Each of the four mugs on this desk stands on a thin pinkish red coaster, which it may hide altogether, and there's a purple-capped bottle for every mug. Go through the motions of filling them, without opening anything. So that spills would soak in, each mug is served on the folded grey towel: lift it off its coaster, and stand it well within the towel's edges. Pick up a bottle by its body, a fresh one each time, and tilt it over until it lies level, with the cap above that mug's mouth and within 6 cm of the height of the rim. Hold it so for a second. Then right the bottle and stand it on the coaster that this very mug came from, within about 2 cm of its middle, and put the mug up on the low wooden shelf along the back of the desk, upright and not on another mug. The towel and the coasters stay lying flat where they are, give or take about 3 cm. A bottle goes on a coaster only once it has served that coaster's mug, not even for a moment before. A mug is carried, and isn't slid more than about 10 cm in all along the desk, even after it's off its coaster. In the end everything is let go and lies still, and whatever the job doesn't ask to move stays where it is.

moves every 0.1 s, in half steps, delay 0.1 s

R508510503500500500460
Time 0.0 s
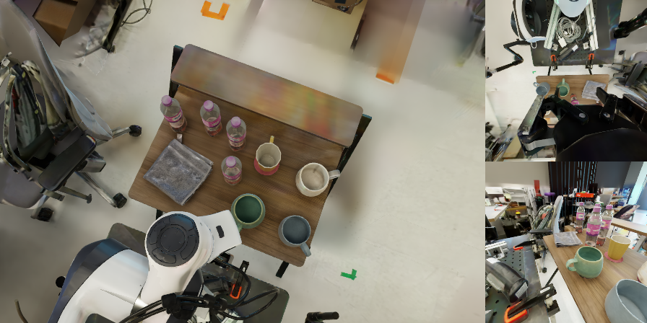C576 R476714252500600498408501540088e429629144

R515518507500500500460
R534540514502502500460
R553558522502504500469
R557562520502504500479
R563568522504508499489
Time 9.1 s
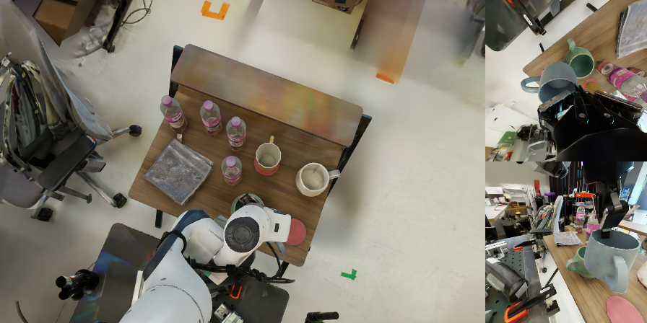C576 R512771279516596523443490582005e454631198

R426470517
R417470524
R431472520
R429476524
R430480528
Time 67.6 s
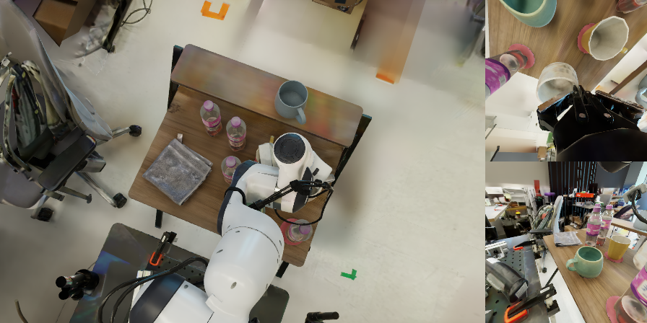C576 R545780311525597508489495599008e481657218

R419438463
R420442469506504499492
R436448482506504499492
R433444488507502497492
R428440491507502497492
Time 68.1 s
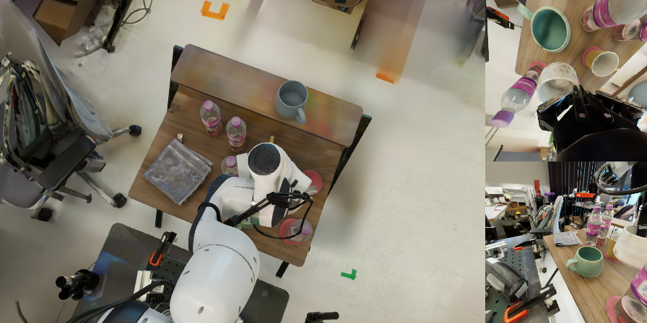C576 R531772302524597506489496599008e471644210

R420438492507502497492
R433444498509502497492
R429442499509502497492
R427444501509502497492
R418442502507502497492
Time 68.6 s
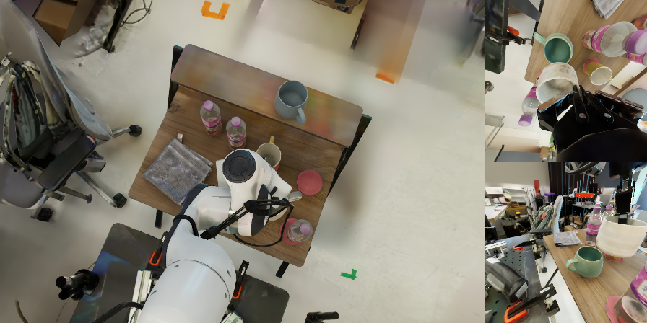C576 R518766297524597506489496599008e463637204

R430448508507502497492
R425448511507504497492
R421448512507504497492
R414448513507504497492
R428450516505504497492
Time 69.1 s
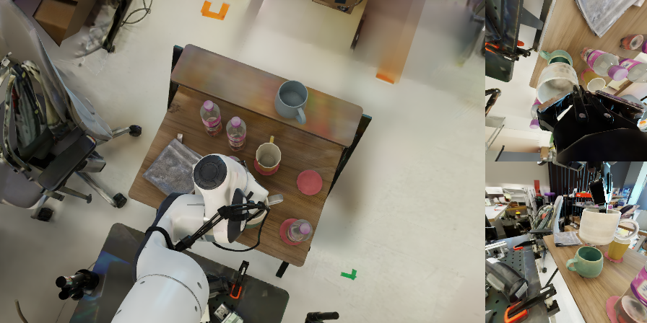C576 R504761294524597507489495599008e456632198

R425452519505502497492
R420454524505502497492
R412456529505504497492
R425460531503504496492
R424464539503504496492
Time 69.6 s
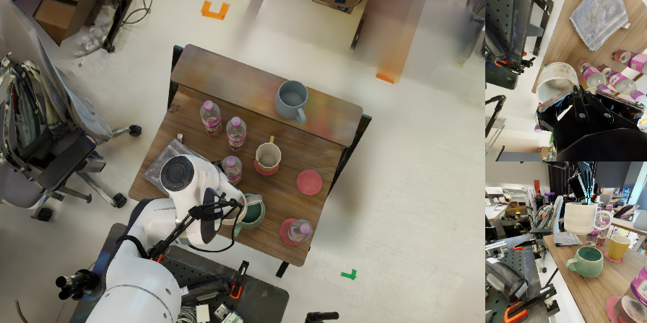C576 R488758293524597508489495599008e450629194

R422466547505504497492
R417470554505504497492
R432472553505502497492
R432476561505502497492
R434482573505502497492
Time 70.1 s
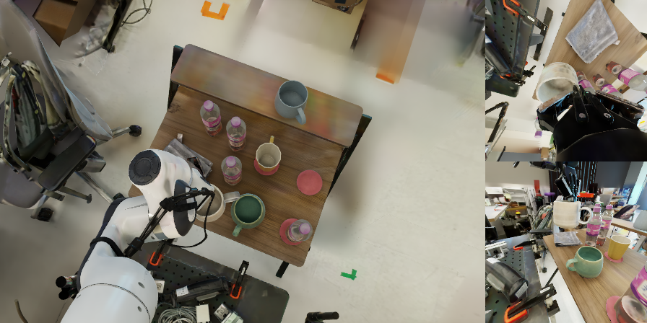C576 R473758296523597507489495599008e446629194

R428488585505502495492
R440490585505502495492
R442502595505502497492
R447512602
R445520612
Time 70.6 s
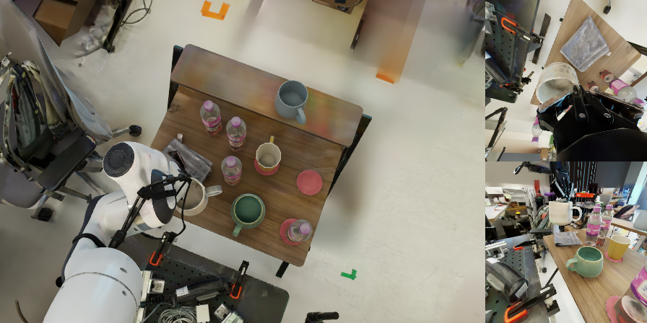C576 R462759300524597508489495599008e445630197

R455516604503502496492
R454526608503502496492
R458534610505502497492
R457542616505504495492
R465536603505504497492
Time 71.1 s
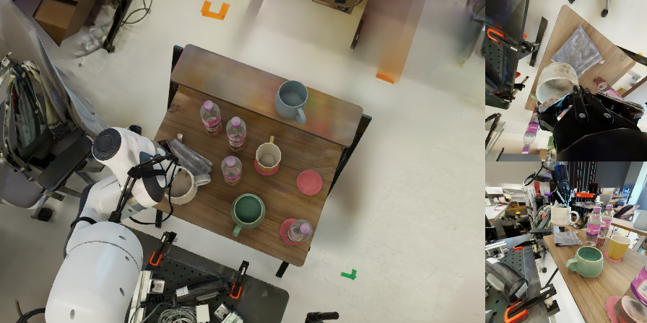C576 R452766310524597507489495599008e446635208

R471546603505504497492
R478554602505504495492
R482560600505504495492
R483566594507502495492
R487562585507502495492
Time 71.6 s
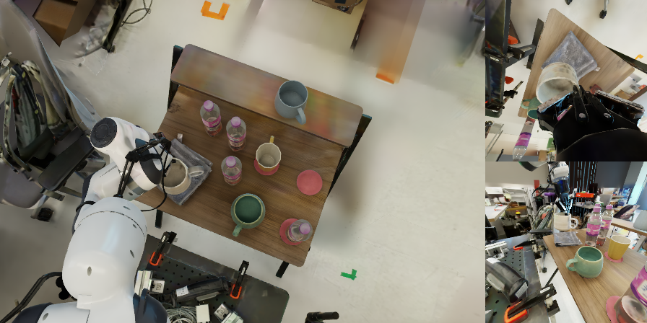C576 R447777319524597506489496599008e447643220

R492554578507502495492
R493540572509502497492
R494530568511502498492
R497522564511502498492
R495518560511502498492
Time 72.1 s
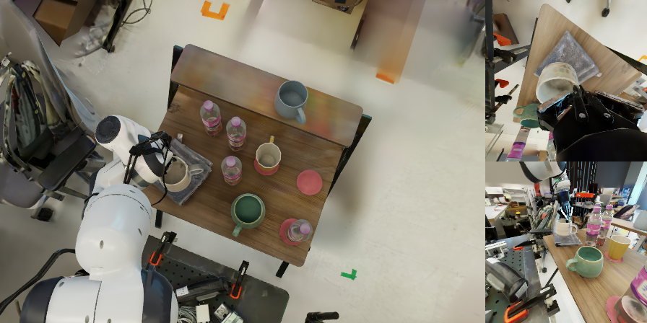C576 R446787322524597505489498599008e447650228

R496516556511502498492
R494516556511502498492
R494512554511502498492
R494512554511502498492
R496512554511500498492
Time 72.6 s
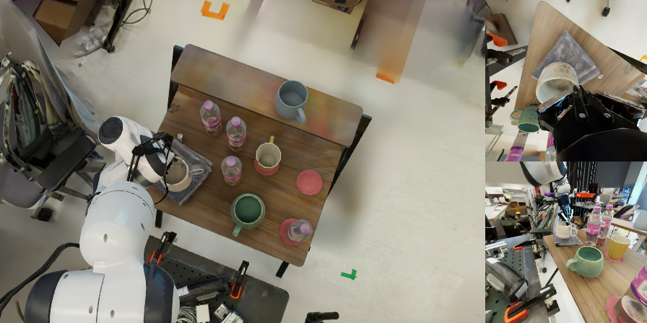C576 R446790323524597505490498599008e447652230

R496508554511500498492
R497504552511502498492
R497500552511502498492
R495496552509502496492
R495496552509500496492
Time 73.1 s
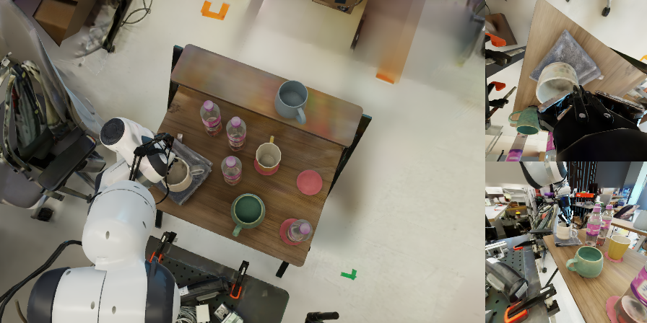C576 R446792323524597505490497599008e447654231

R495496552509500496492
R496498546509502497492
R500496536506502499492
R502496525
R504496513
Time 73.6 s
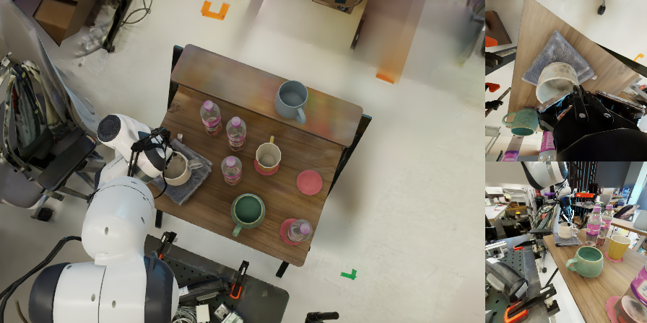C576 R445792329525596508490494599008e447656232

R504496503
R501496496
R499498494
R499498492
R499508492
R499518494
R499518494500500500536
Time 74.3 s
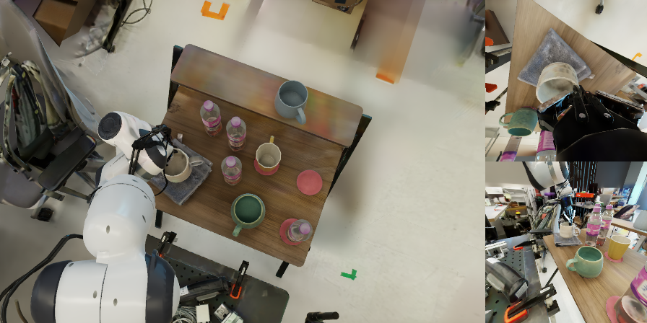C576 R445792330525596509490493599008e447657233

R499516494500500500536
R499508496500500500535
R496506497500500502525
R495486495500500502516
R493466495500500502506
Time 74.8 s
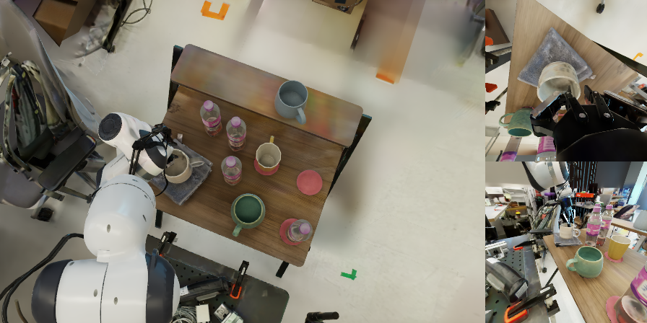C576 R445793330526596509490494599041e447657233

R485446491
R480430486
R486430475496500499500
R495438462494500497500
R524446447492498488500
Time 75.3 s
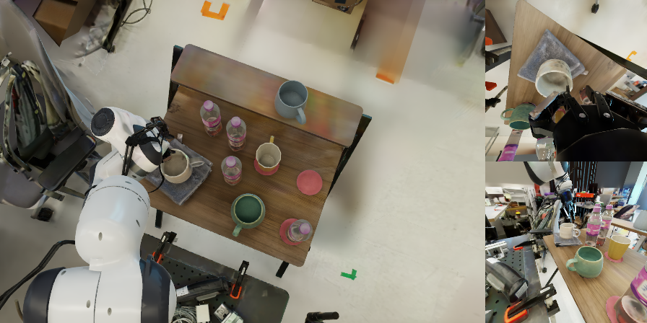C576 R445784333527595512490490599044e446653230

R548454436491500480500
R550466438491500480500
R564472438492500478500
R573474436494500477500
R583476434494500475500
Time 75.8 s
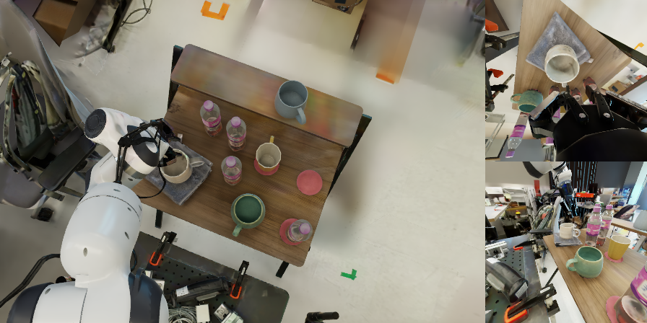C576 R453776328538592510489494599044e444648225

R563482442495500481500
R564484438496502479500
R562486440496502479500
R562488440496502477500
R553490444495502481500
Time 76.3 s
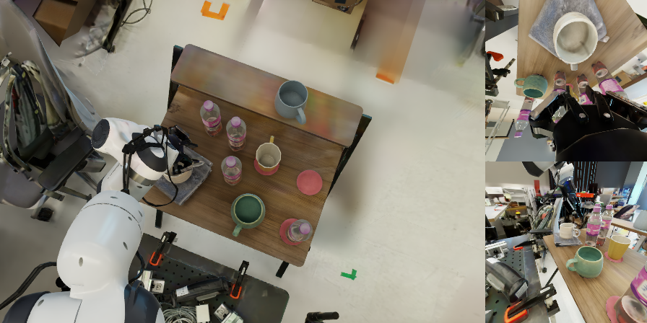C576 R466773321550586509489496599044e444645222

R544492449495502483540
R535494453497500485540
R530496457496500487540
R524498460496500489532
R519498461496502491522
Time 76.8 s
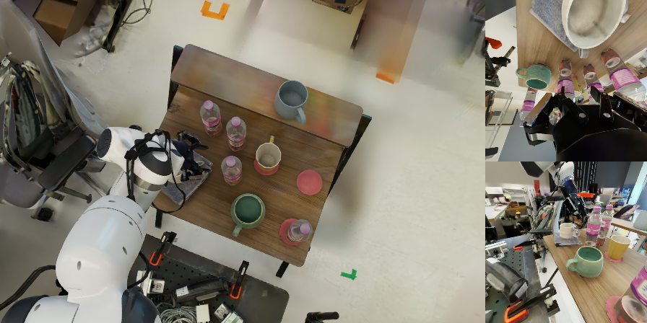C576 R475772317559580508489498599070e443643221

R514498466497502493513
R512498466497500495500
R514498466
R514498466497500495500
R510498469
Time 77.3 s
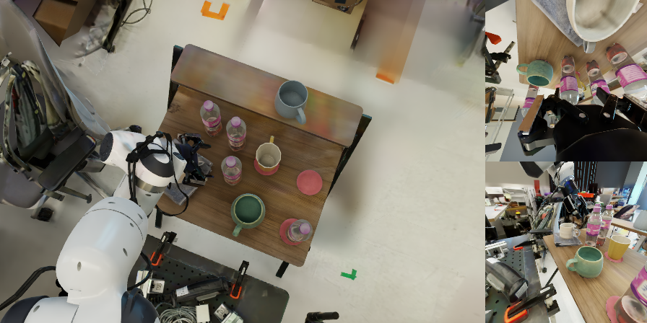C576 R478772315562578508490498599088e443643220

R503500472
R499500473
R498500475
R498500477
R499498484
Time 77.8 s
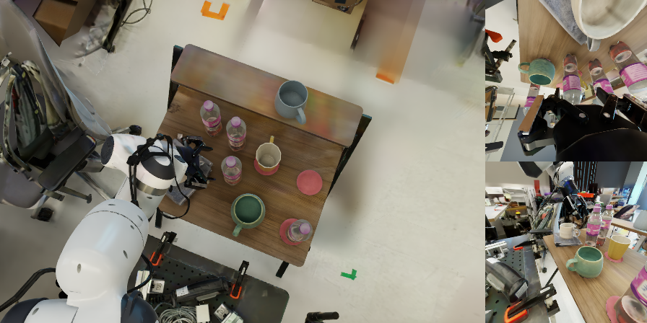C576 R479772313563577507490499599088e443642219

R499498492
hold
hold
hold
R501502504
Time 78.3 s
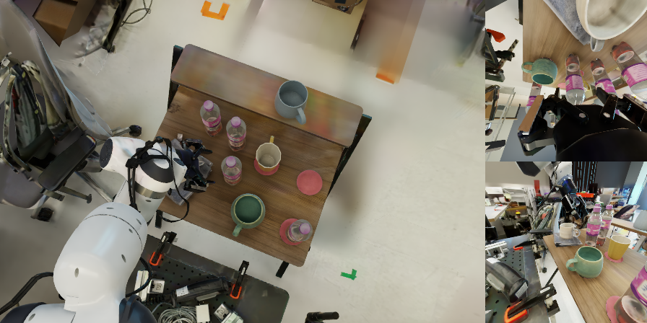C576 R479771311563577507490499599088e443641218

R501502504
R501502504
R501502504
R499502504
R499502504
R499502504
R499502504
R499502504
R499502504
R499502504
R499502504
R501502504
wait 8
R518510499
R534520502
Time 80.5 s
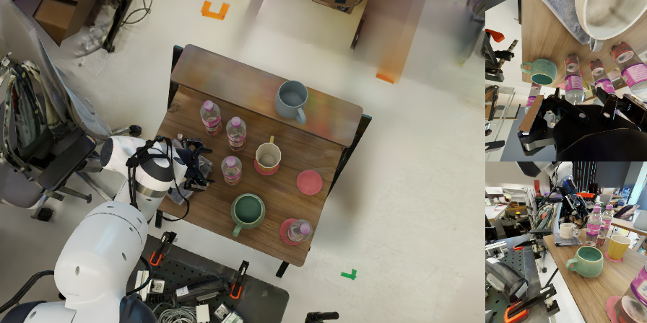C576 R479772312563577507490499599088e443642219

R556534504
R567546510
R565550512
R560548515
R544538514501498506500
